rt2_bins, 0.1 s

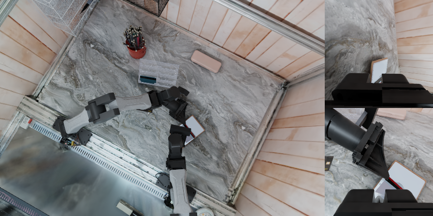R 244 -187 23, 70 18 -69, 27 -96 2, 0. L 304 -187 27, -5 -89 -45, -20 -43 88, 2. Camera 188 -124 1182, 12 6 -99, 47 -88 0

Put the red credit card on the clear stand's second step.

0 128 128 128 128 128 128 255 128 128 128 128 128 128 255
